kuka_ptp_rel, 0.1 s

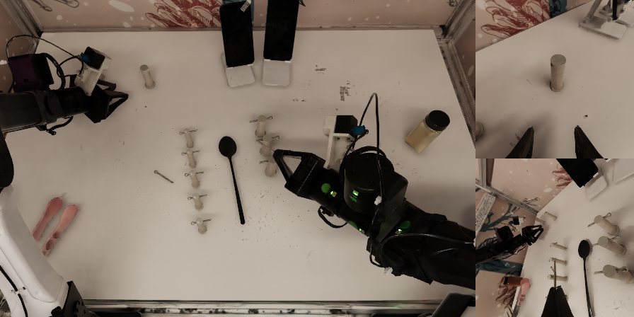R joints 42 76 24 34 0 58, 281 -41 161, 69 65 -31, 17 -57 -81, 3. L joints 16 126 73 3 47 39, 507 321 47, 62 -57 -53, -67 -74 1, 40. Camera 9 30 700, 44 1 -90, 1 -100 -1

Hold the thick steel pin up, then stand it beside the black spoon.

R: GRIP(0.0)
L: PTP_REL {A1 0.02, A2 -0.12, A3 -0.09, A4 0.11, A5 -0.02, A6 0.11}
L: GRIP(41.2)
